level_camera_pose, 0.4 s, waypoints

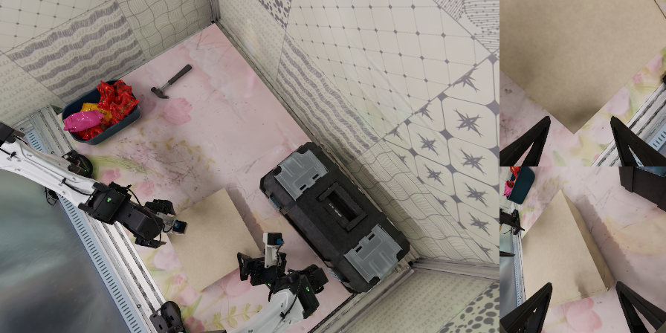R 19 865 -37, -49 71 51, 85 51 9, 92. L -244 858 42, 33 93 -18, -23 -10 -97, 86. Camera 938, 1 96 26, 100 -1 0
R505716241451571551585551509092 L439714260533593482477490403086

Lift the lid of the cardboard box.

R507717229451551571555581479075 L450711274535580451509445417052
